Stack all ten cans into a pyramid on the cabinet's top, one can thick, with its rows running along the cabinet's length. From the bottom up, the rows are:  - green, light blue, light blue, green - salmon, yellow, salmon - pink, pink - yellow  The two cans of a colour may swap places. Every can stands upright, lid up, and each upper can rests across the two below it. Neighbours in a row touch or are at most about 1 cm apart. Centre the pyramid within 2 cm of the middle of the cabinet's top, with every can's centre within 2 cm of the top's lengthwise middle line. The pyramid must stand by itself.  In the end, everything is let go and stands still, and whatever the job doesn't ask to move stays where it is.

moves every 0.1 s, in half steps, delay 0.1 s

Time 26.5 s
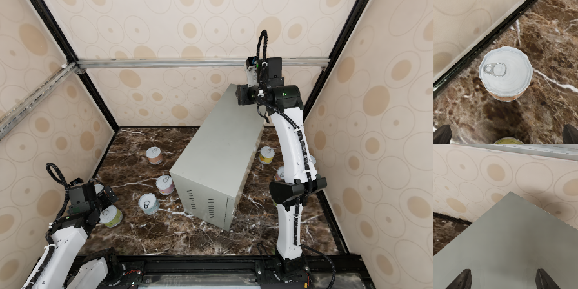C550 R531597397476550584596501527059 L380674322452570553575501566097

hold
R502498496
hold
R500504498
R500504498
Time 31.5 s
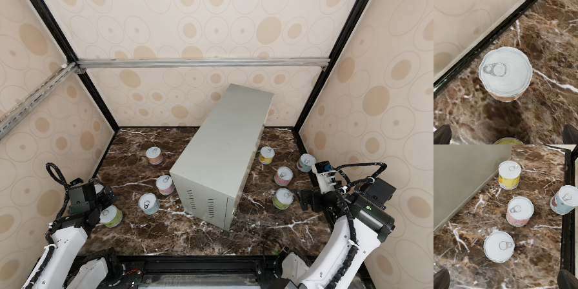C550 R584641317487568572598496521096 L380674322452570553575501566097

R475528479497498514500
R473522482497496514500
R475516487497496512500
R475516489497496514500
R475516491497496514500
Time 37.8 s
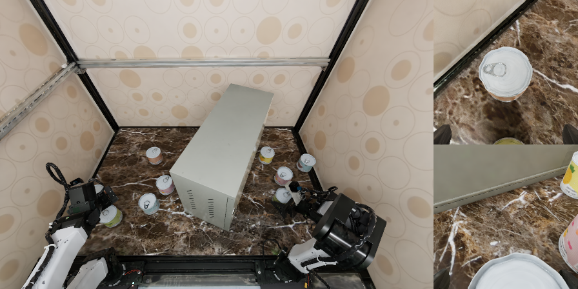C550 R574687332439544566575504566096 L380674322452570553575501566097

R510524509499504490500
R510524507496504492491
R512522509496504492491
R512520507496504492494
R510518505496504492500
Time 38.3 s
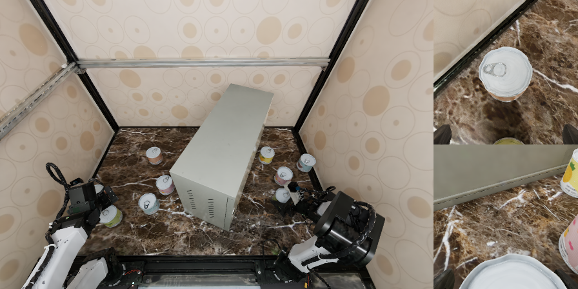C550 R574689333439544566575503566088 L380674322452570553575501566097

R510516503496504492500
R510514503496502492500
R510514503494502492470
R510514501494502492470
R508512500496502494485
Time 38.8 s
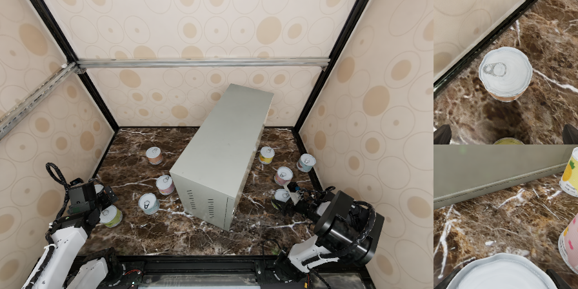C550 R574689333440544567575503566074 L380674322452570553575501566097

R508512500496502494485
R508512500496502494485
R508512500494502494490
R508512500494502494490
R508512498494502494490
R508512498494502494490
R508512498494502494490
R506510498496502496490
R506510500496502496490
R506510498496502496490
R506492498496502496490
R504474498496504496490
R504448500496504496490
R502424502
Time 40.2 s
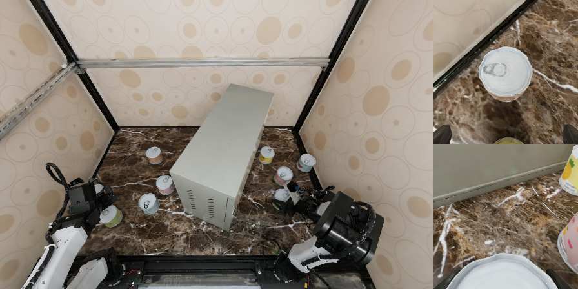C550 R575689332443549566576503564074 L380674322452570553575501566097

R498428506506502502490
R496440508510500505490
R492460506510498509490
R492464508512496509490
R493462510514496507490
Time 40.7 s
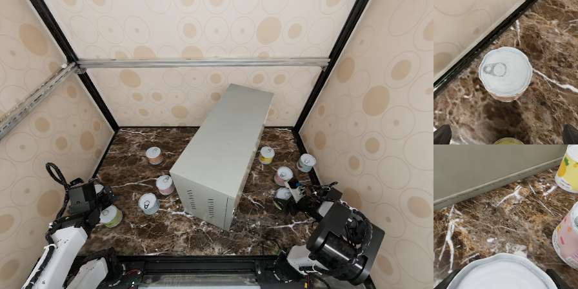C550 R575685331445553565578505563074 L380674322452570553575501566097

R495460512516496505490
R495450514516496505490
R495442516516498505490
R491426520514498507490
R487414521511500511490
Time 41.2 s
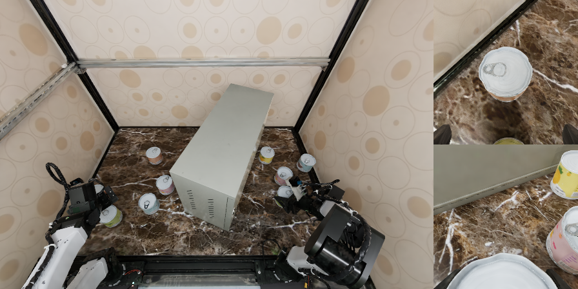C550 R576679333446552566578501563074 L380674322452570553575501566097

R484392529509500513490
R484376535509502513490
R484362541507504512490
R483358543505506512490
R485358545501508512490
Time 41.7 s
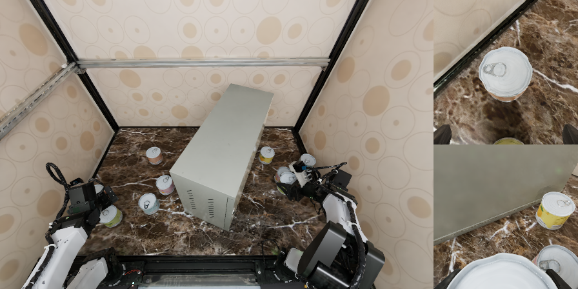C550 R574657341446547569578499562074 L380674322452570553575501566097

R487360547499510510490
R489364547498514506490
R491366550498516504490
R493370552496518504490
R497374556496520504490
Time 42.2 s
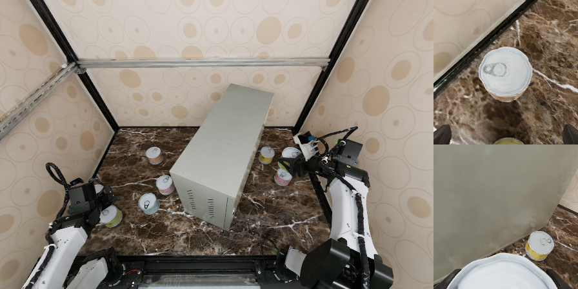C550 R570627351447545572581500559074 L380674322452570553575501566097

R497380560496522504490
R494382562496524504490
R486382567498526502490
R482382573500528502490
R465398582500530500490
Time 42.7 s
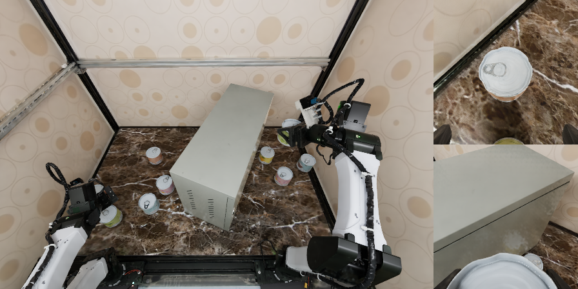C550 R564602362453546575585502552074 L380674322452570553575501566097

R457414592502532500490
R455448592500530500490
R461472586502530500490
R469482582504530498490
R488480565508526496490
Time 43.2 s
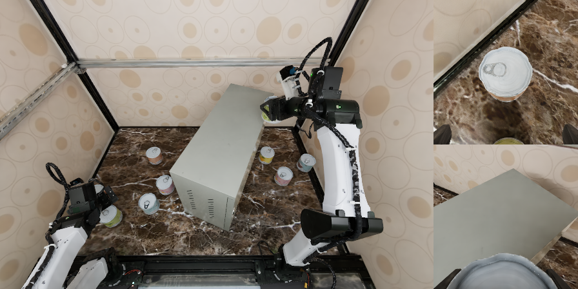C550 R549595376460551576590506544074 L380674322452570553575501566097

R482472565514524497490
R476470569516524497490
R464468576518522497490
R468468566518518497490
R478476561518518499490
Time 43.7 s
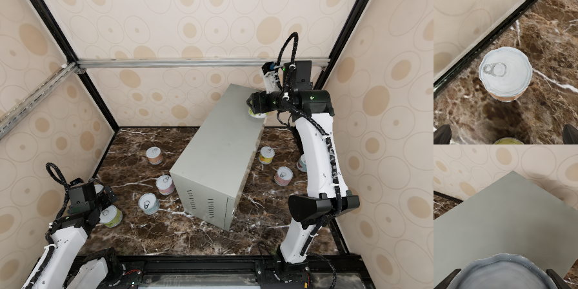C550 R538597386466553577592504538074 L380674322452570553575501566097

R489474553518520499490
R489468551522518499490
R487462549524516499490
R491462548522514501490
R495456546524514501490
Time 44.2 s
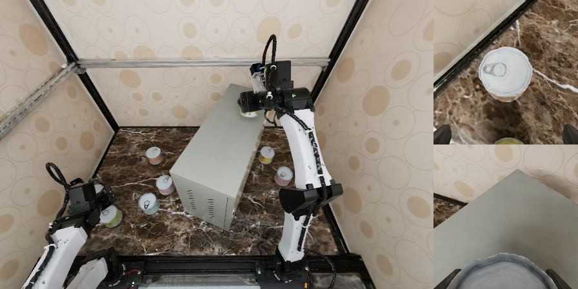C550 R533601390470556577594504534074 L380674322452570553575501566097

R498456542524514501490
R498462536522512501490
R496462536522510501490
R496462538522510501490
R500460536522510501490
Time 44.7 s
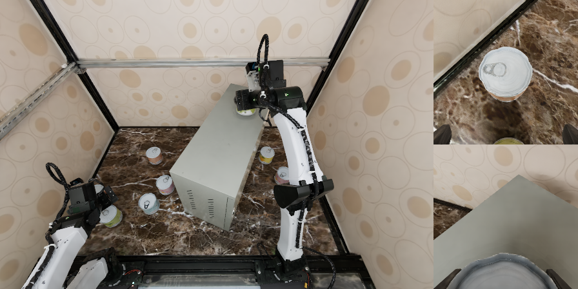C550 R531601393472555579595503531074 L380674322452570553575501566097

R502460532522510501490
R506460526522510501490
R509458525522508501490
R509456525522508501490
R509456523522508501490
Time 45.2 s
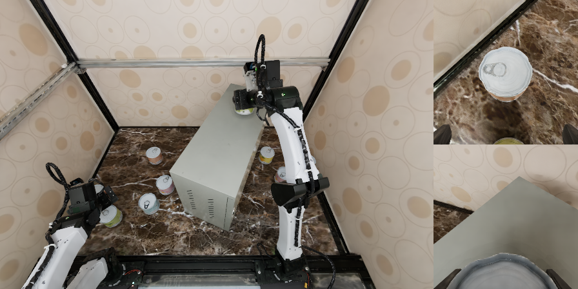C550 R530601394473555579595503530074 L380674322452570553575501566097

R507456522522508503490
R505458520522506503490
R501462518518502503490
R499462510516500503490
R500462502514500503490
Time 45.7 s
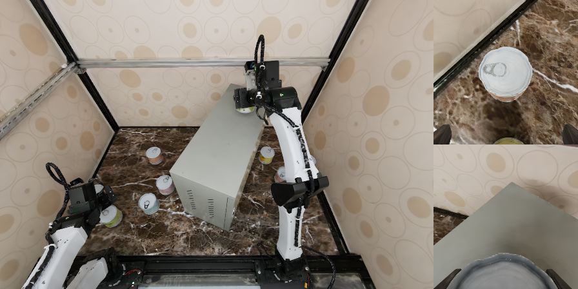C550 R531599397476551583596501527074 L380674322452570553575501566097

R500476504510500503490
R500490500
R500496498
R500496494
R500490492
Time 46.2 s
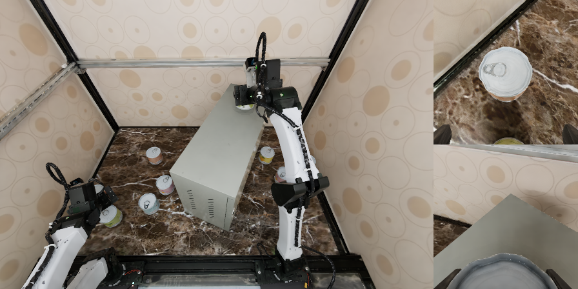C550 R531598399476548584596501527074 L380674322452570553575501566097

R500488492
R500488492
R500492494
R500496496
hold
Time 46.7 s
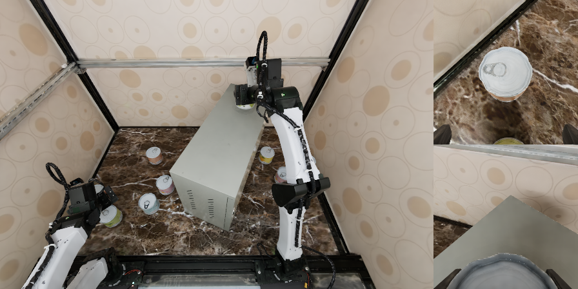C550 R531596398476547585596501527074 L380674322452570553575501566097

hold
R500504500
R500504500
R498504500
R500504500
R498508504 L491510510
R498512506 L481520519
R496518508 L468532534
R495522510 L459542544
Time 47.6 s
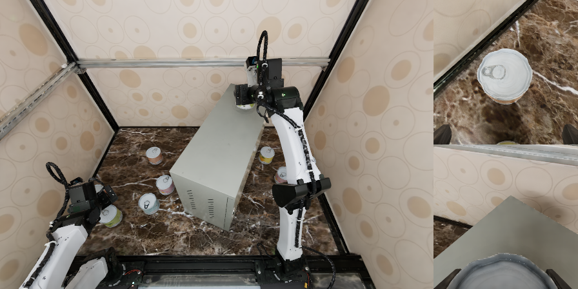C550 R531598398476548584596501527074 L378676324452571552574501567097

R495520510 L457546554504506500500
R495514510 L457544558508506502500
R496508508506500502490 L456532562510508505500
R496510508 L456526562512506505500
R496512508 L459514558512506505500
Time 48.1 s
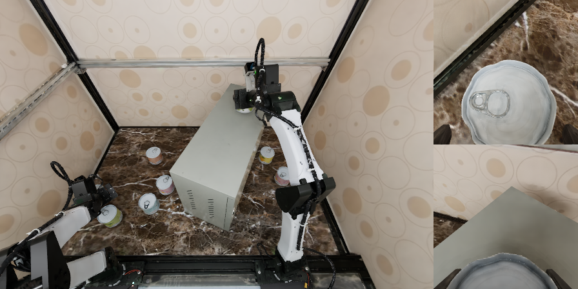C550 R530602398476548584596501527074 L371689331454575548574502567097

R498516508 L461502558514504507500
R498516508500500500509 L467488552516504507491
R498516506 L474486541514504507491
R498518506498500500519 L483486525510504505494
R498518506496500500519 L487488517508502504500
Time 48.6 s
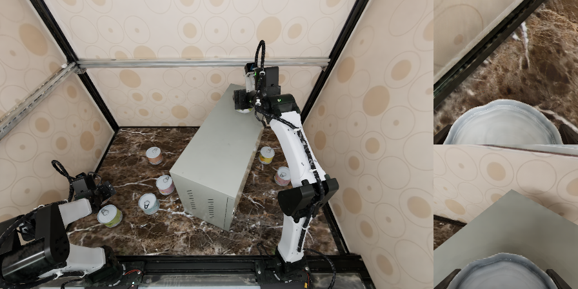C550 R530601399475545586596501527081 L366692338454573551575501566089

R498522504494500498516 L489488513506502502500
R498534504490500497505 L491490512
R500534494488500497500 L491492510504502502470
R505532482488500497500 L492494508504502502470
R512524459488500497500 L494494506504502502485
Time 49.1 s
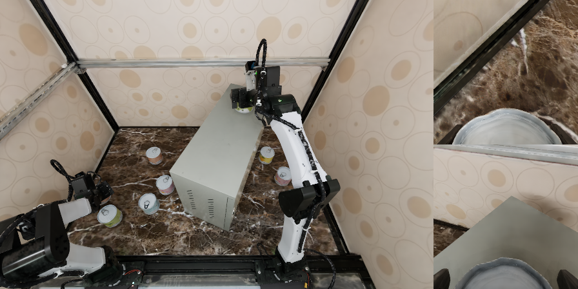C550 R530601398475544586596501527096 L366691339454572553576501566074

R518506437492500498500 L496494506504500502486
R524488423496502498500 L496494506502500502486
R527482419496504498500 L496496506
R532490428494508498500 L495480514
R536508434490510497500 L493466524502502502490
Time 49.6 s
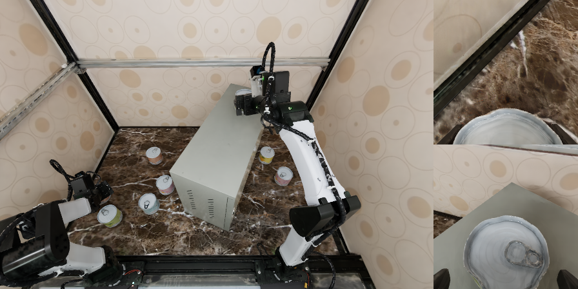C550 R534595384476543587596500527096 L365691339454571553576500565074

R547526443484516497500 L499444522
R557534447480520497500 L507426518504506502490
R569532458482526497500 L518436497
R576532462482530499500 L523448481
R584536471482532499500 L521468481
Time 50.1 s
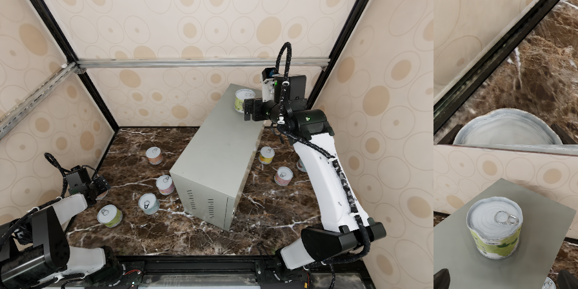C550 R542593373484544588598501518096 L365682341454570554576500565074

R582538475484534499500 L519486487
R579542481484534501500 L514494493
R577544484484534501500 L514496495
R577542490484534501500 L512492497
R577544490484534501500 L512492499
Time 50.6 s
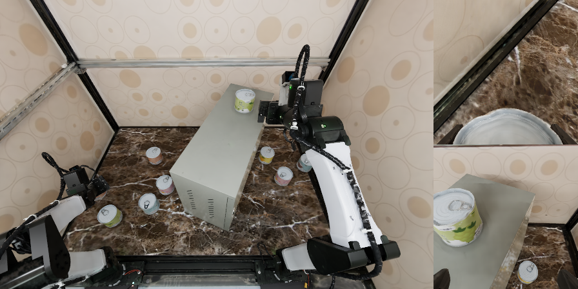C550 R556594369500545589600503499096 L366681340455571554577500564074

R575548492484532501500 L514480499502504500490
R575552492484532501500 L516474497500504500490
R571554492484534501500 L528458498500508500490
R568556496484534501500 L538444502500514500490
R562558498486532501500 L546426507500518500490
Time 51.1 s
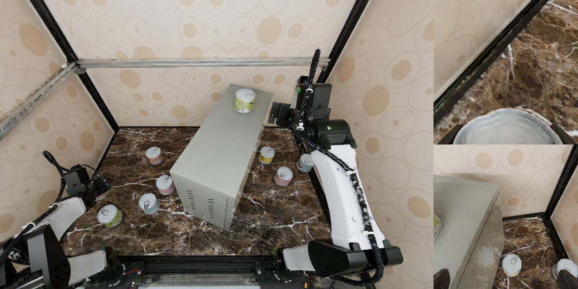C550 R568598368515549586598504481096 L371677339458571556580500560074

R558558499486530499500 L549414511502520500490
R550550501488526499500 L549420511500520500490
R546544503492524500500 L554428505498520500490
R546544505492524500500 L556434499496522500490
R548550505492526500500 L560432497496522498490
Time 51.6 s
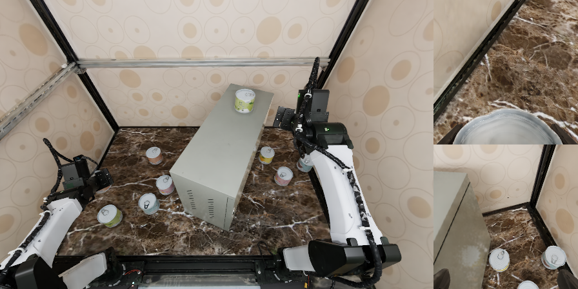C550 R575606368526553581595504468096 L381662341465570562587500549074

R546548505492526500500 L560428497498524498490
R546552507492526500500 L562424498498524500490
R546552507490526499500 L562426496498524500490
R544556509490526499500 L564428494498524500490
R543560511490526499500 L563428492498524500490
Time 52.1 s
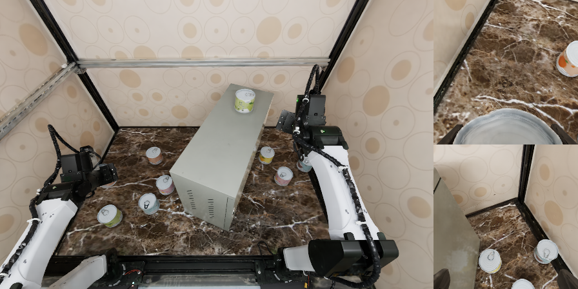C550 R581610368535553577590504457096 L394649341476570567594500533074

R543570513488526499500 L563428492498526500490
R543574513486528499500 L563426490498526500490
R543574513486528499500 L563426490498526500490
R541574512488528501500 L563428490498526498490
R543576511488528501500 L563432490498526498490
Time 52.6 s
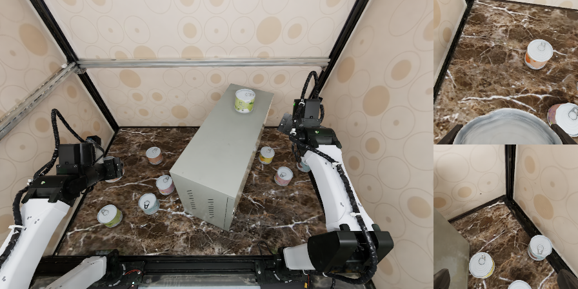C550 R585618370543555571584504446096 L408634340489570571599500515074

R543576511488528499500 L565438490496526500490
R543576511488526499500 L565442492494526500490
R542578508488526499500 L565444492494528500490
R542578506488528499500 L563442490496526500490
R542576506488528499500 L565442488496528502490
